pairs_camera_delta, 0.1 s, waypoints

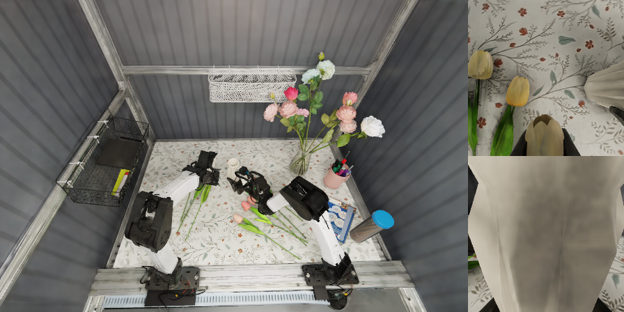R -2 99 966, -70 -49 52, 71 -54 45, 61. L -108 105 933, 13 14 98, 98 15 -15, 25. Camera 887, 0 -64 -77

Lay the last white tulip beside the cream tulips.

R: position x=-1 y=+0 z=+0 rotation rx=-0.2 ry=-0.2 rz=-0.7 grip=-5 | L: position x=+3 y=+18 z=+53 rotation rx=+4.6 ry=-0.1 rz=-0.3 grip=-5
